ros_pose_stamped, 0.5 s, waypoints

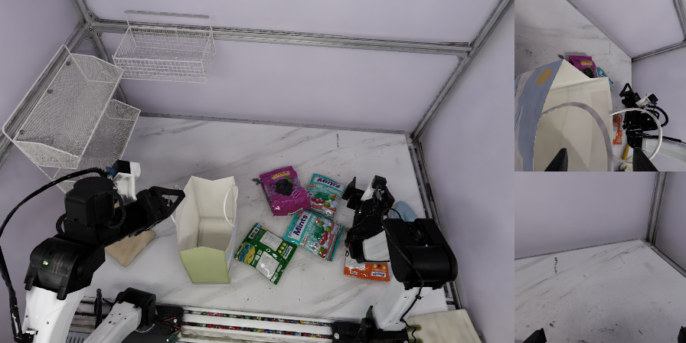R 423 -321 110, 95 -27 -14, -27 -96 -1, 93. L 199 203 347, 69 -52 -50, 6 -64 76, 45. Camera -100 6 942, 55 3 -84, 8 -100 2
right_pose: {position: {x: 0.4229, y: -0.3208, z: 0.1096}, orientation: {x: 0.747, y: -0.106, z: 0.650, w: 0.086}}
right_gripper: {position: 0.0932}
left_pose: {position: {x: 0.1987, y: 0.2026, z: 0.3472}, orientation: {x: 0.845, y: 0.185, z: 0.327, w: 0.380}}
left_gripper: {position: 0.0448}

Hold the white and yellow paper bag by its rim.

left_pose: {position: {x: 0.2121, y: 0.2016, z: 0.3509}, orientation: {x: 0.832, y: 0.198, z: 0.355, w: 0.377}}
left_gripper: {position: 0.0337}
